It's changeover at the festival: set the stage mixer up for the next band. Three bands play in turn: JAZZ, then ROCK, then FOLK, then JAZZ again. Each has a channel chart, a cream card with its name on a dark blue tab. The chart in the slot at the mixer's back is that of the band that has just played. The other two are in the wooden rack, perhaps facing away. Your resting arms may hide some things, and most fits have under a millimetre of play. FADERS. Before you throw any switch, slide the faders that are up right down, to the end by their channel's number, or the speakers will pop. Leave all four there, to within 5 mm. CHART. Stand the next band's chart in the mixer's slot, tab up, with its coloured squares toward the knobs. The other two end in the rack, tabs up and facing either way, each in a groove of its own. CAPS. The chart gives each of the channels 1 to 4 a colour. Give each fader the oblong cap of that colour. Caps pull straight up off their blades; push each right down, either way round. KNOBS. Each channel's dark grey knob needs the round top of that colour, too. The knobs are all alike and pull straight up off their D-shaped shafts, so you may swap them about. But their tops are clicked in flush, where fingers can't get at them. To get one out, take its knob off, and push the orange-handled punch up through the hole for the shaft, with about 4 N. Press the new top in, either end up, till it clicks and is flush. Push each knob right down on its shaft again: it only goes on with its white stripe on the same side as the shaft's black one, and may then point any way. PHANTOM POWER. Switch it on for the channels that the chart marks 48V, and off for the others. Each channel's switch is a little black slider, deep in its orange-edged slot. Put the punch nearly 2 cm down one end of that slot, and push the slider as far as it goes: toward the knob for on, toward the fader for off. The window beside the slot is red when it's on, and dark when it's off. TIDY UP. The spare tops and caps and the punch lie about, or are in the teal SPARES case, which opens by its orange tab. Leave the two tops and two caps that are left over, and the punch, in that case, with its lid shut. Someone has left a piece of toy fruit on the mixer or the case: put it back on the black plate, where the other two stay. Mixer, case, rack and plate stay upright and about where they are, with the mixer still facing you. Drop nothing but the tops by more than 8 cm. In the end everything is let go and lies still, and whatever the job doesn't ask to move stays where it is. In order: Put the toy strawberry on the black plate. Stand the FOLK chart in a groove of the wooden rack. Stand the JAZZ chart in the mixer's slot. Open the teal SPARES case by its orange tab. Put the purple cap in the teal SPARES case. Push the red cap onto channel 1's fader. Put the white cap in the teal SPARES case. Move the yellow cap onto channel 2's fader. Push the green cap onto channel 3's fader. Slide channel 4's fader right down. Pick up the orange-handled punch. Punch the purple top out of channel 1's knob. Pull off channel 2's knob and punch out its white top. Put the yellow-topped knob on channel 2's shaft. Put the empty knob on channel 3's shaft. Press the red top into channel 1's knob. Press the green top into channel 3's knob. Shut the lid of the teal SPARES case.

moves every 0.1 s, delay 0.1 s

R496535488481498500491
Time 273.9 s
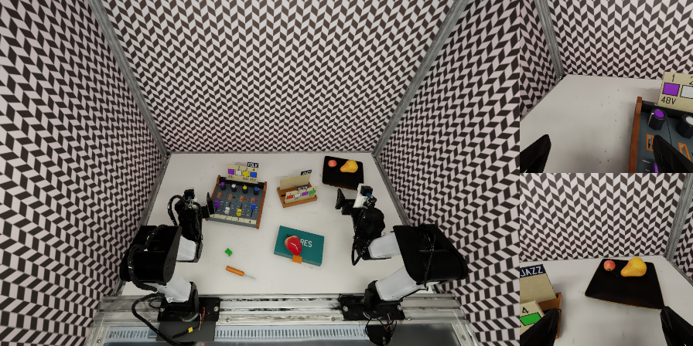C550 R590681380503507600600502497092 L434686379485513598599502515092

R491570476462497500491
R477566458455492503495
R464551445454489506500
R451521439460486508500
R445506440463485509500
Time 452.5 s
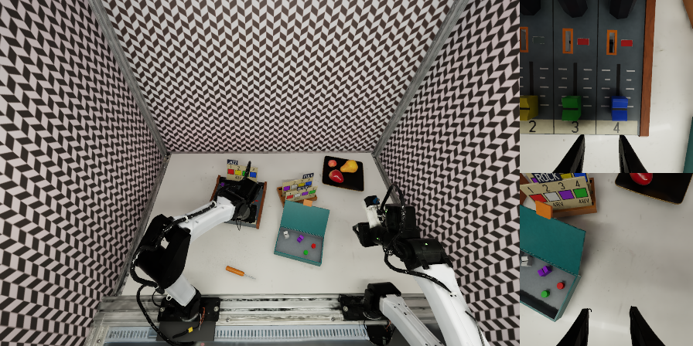C550 R580675336484579559598504521036 L481698361506592539599499486031

R436523482485484495500 L439469468507498496500
R436519485487485494500 L439469467509501498500
R434513488490486495500 L440470467510503500500
R430509492492486496500 L442472466510503501500
R427509492493485496500 L446474466510503502500
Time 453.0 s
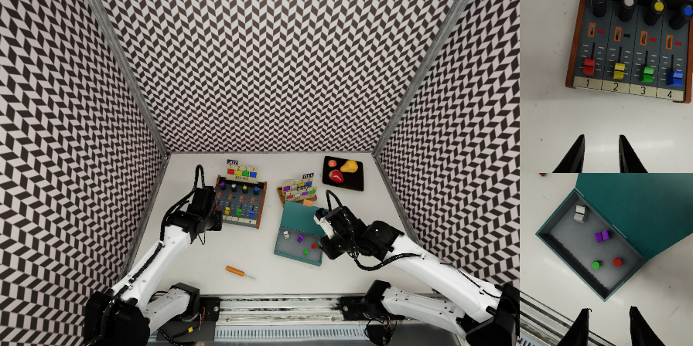C550 R548688326477594527584505554036 L449682349503583555600498498031

R424508492494484496500 L454479469508501502500
R423509490494482495500 L461482472507500501500
R423512487493480494500 L478490481504503500500
R424514484493479492500 L490494488502506500500
R429517481493477489500 L504497495501509499500
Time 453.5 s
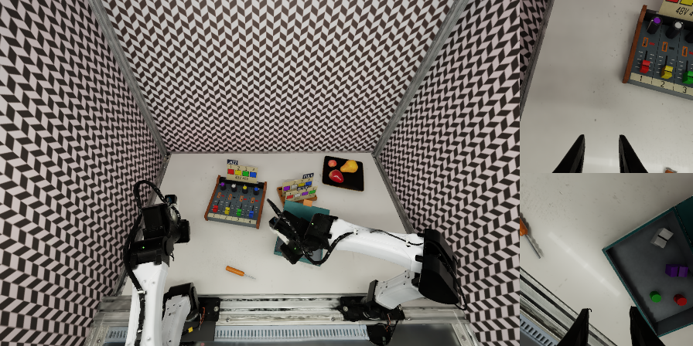C550 R519693322481597514570504572036 L430674339492576564600502509031

R437519477492476485500 L508498500501508498500
R441521477493475484500 L508496502502506498500
R443522478494475483500 L507495503502505498500
R449522480496477486500 L506495503502504498500
R457522482498479487500 L506495503503504498500
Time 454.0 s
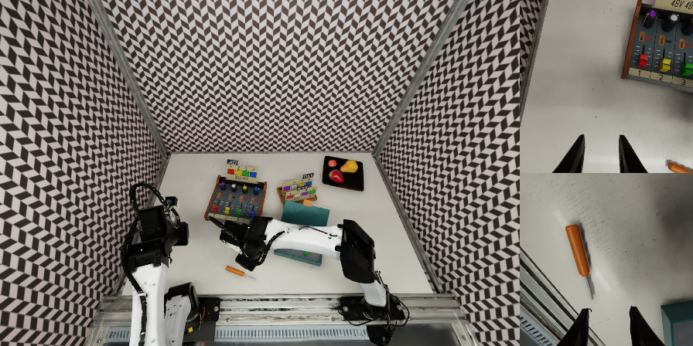C550 R482701317490599503543502590036 L430675337496577563600502504031

R478518485498484488500 L504495503503503498500
R493515489498489489500 L503495503502502499500
R508511492498493489500 L501496502
R512507494499496491500 L500496502
R511506494499497493500 L500496502
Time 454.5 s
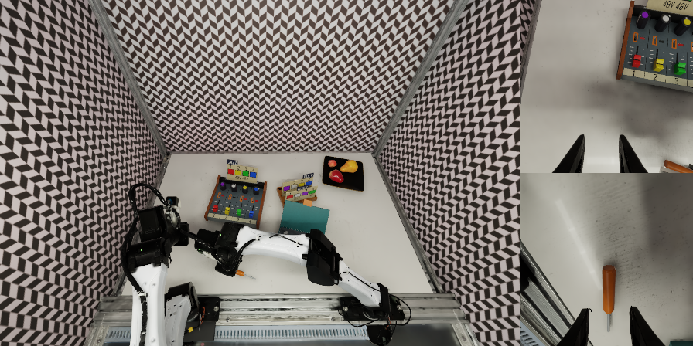C550 R473705314494600501532500595036 L431675338499577564600500501031

R510506495499497494500 L499496502
R509506495499497494500 L499497502
R508506495499498495500 L499498501
R506506496499498495500
R504505497500499497500
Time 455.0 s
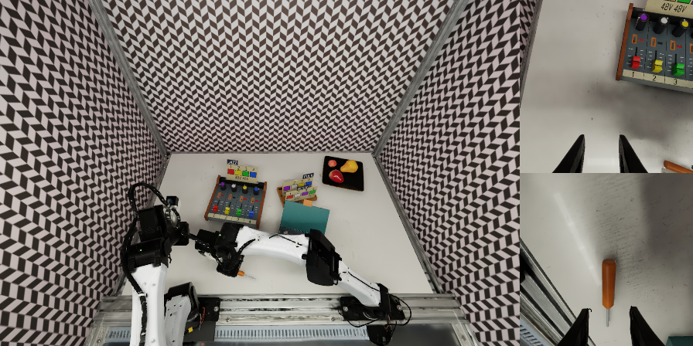C550 R474705313498600501530500595036 L432674338499576565600501501031

R502504498
hold
hold
hold
hold
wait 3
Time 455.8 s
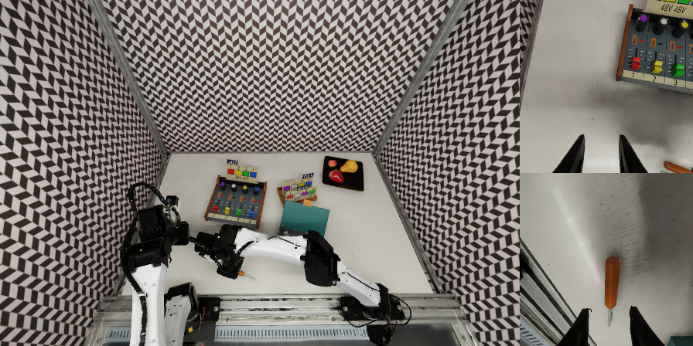C550 R475707312500600500529500596036 L431674338499576565600501501031

hold
hold
R499498501
R499498501
R499498501
R499498501
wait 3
R501504501500501500500
R501510501500503500500
R502514501500503500500
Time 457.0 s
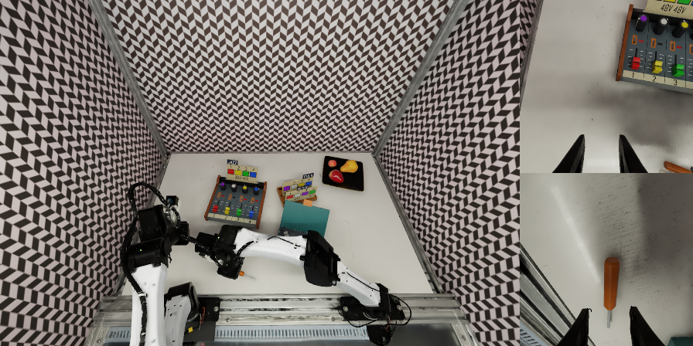C550 R475708312501600500530499596036 L431674338499576565600501501031

R500513501500503501500
R498510502500503502500
R496507503500503503500
R497505503500503503500
R497503503500503503500
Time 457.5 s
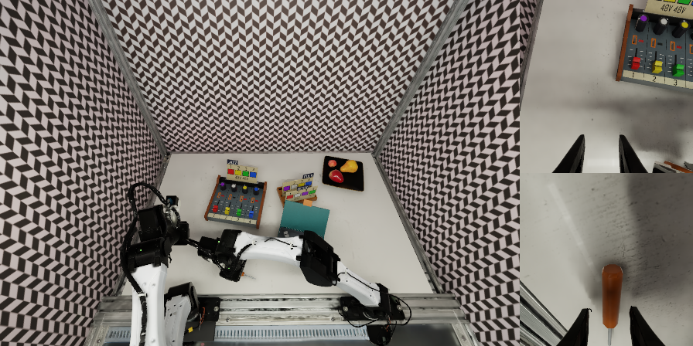C550 R477715312502600500531499595036 L431674338499576565600501501031

R498503502500503502500
R497502502500502503500
R497502502
R498500502
R497496503
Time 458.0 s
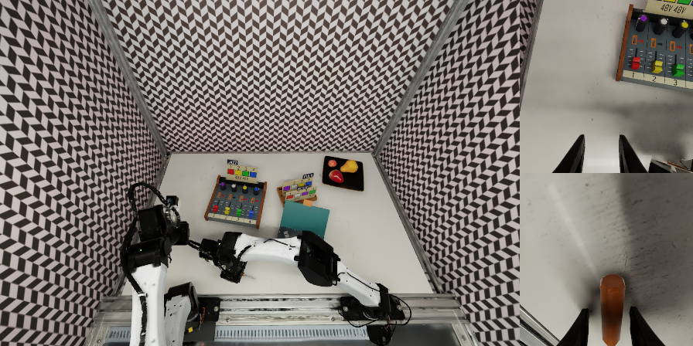C550 R477717312502600500532499595036 L431674338499576565600501501031

R498496502
R498496502
R498496502
R498496502
R499496502
R499496501
R499496500
R499497500
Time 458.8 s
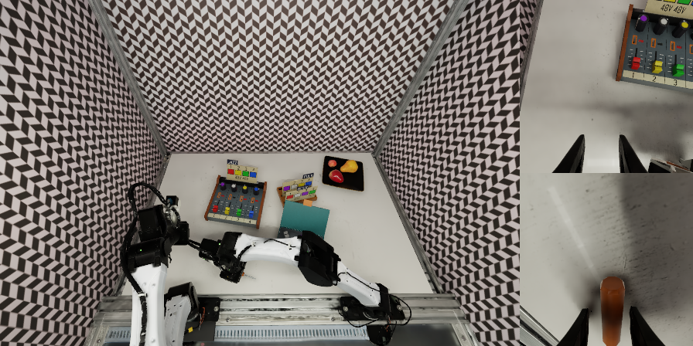C550 R476717312500600500533499594036 L431674338499576565600501501031

R500497500
R500497500
R501498500
hold
hold
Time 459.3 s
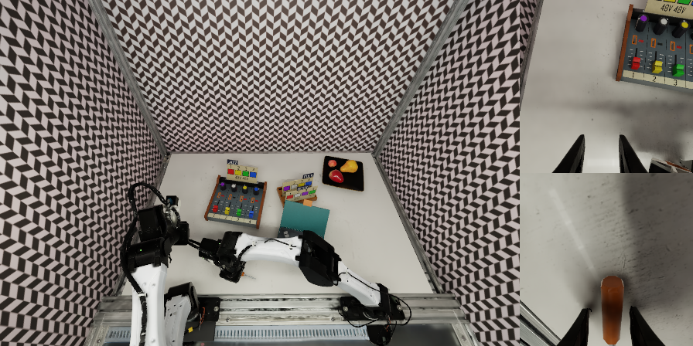C550 R476716312500600501533499594036 L431674338499576565600501501031

hold
hold
R500501500500500499465 L500500500500500500511
R500500500500500499465 L500500500500500500511
R500500500500500499486 L500500500500500500506
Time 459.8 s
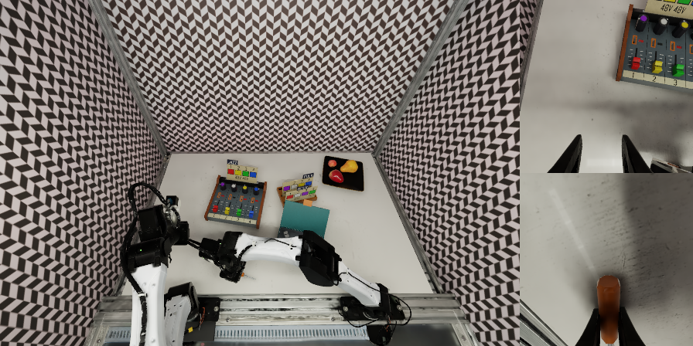C550 R476717312500600501533499594015 L431674338499576565600501501038

R500500500500500500486
R499500500500500500486
hold
R499495500 L502502505500501500500
R499490500 L504503510499503500500
R502481503501503503490 L509508524496507501500
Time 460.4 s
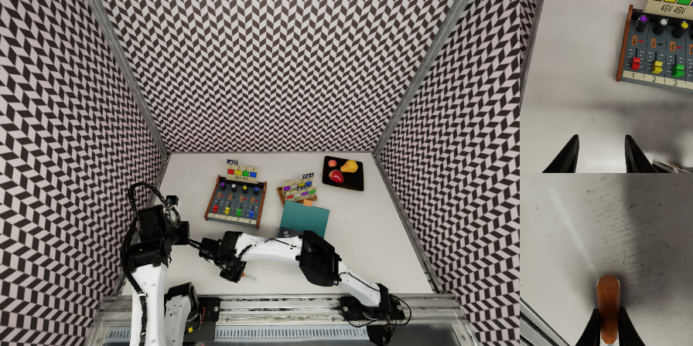C550 R476716312500600500533499594015 L431674338499576565600501501041

R506473505501505506490 L514513537494510502500
R527468509501510508490 L519516553492515503500
R544465512501514510490 L520517562493517504500
R561468514502519511490 L522516568494519504500
R564472515502522513490 L523517570495520505500
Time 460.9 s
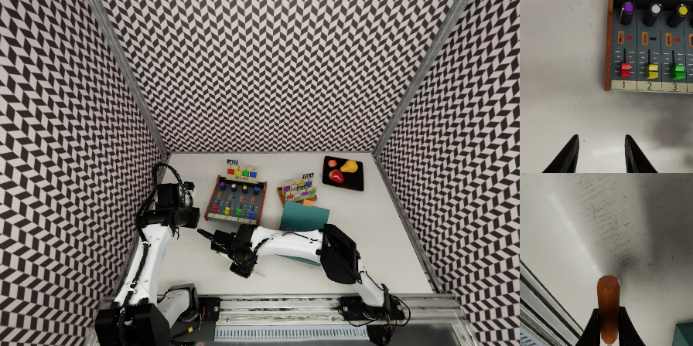C550 R492704315496600501545501589015 L438683358509586550598501481041

R564477516504523514490 L525516570495521505500
R562480517506523515490 L526519568494522504500
R561481519508523515490 L526522563492523504500
R562481520509523514490 L527523558491523503500
R563482522511524512490 L526522545490522502500
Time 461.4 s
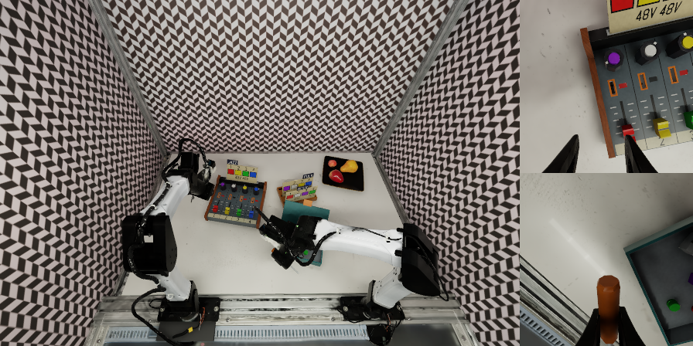C550 R520695319483598509568505573015 L445689387514589542591505459041

R565483522512524510490 L525523533488520502500
R568485521512523508490 L519520514488515501500
R570486521513523506490 L515518502489511500500
R573487520513520502490 L511515489490508499500
R575489518514517499490 L509513487491505499500
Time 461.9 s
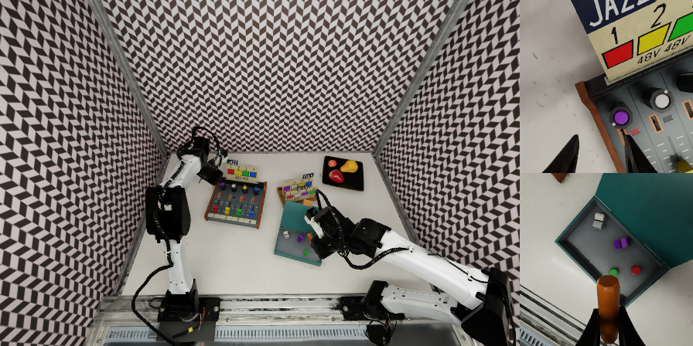C550 R551684328474590534589509544015 L451693404518592535582506443041

R575490516514515496490 L509512487492504499500
R574491514513513494490 L509512488493503498500
R571491513511514495490 L508513489493503498500
R568491514510516496490 L508513489493502498500
R556493513508512497490 L507512491494502499500
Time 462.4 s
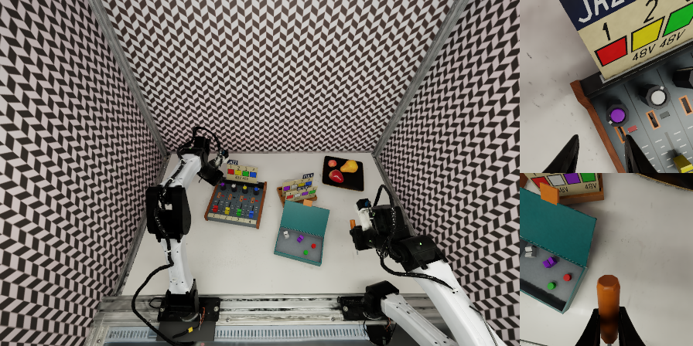C550 R585676335493581558600502509015 L452694402519593531580504441041

R545494513508508497490 L505507493496501499500
R527494512507501497490 L503503496
R515494513507497497490
R505496513506495498490
R500497512505494498490
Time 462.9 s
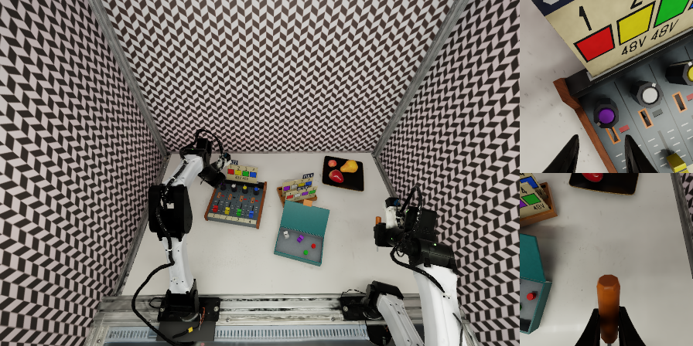C550 R599674336502578562600500496015 L453696401520594528580501439041

R499498511504495499490
R499499510503496499490
R500499510503497499490
R501499509503497499490
R500499508503498499490
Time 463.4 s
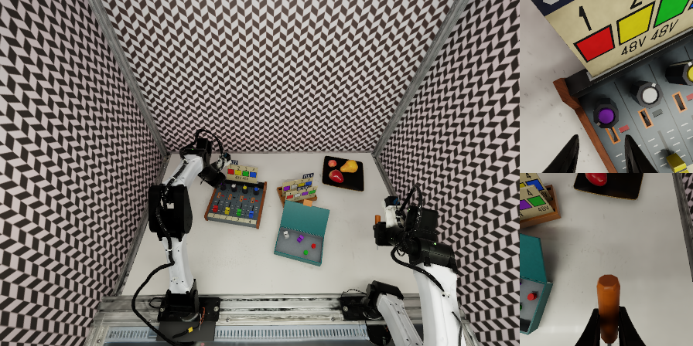C550 R599674337501577563600500499015 L453696401520594528580501439041

R500500505
R500501502
R500502501
hold
R499502499
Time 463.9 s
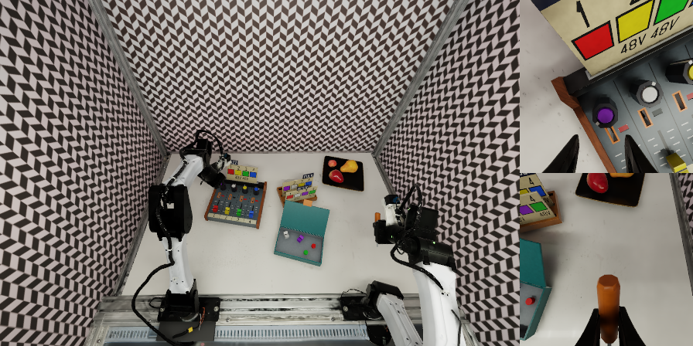C550 R599673339501576566600499500015 L453696400520594527580501439041

hold
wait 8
L501504502500499500500
L503509503500498500500
L505514504500497499500
L506517504499497500500
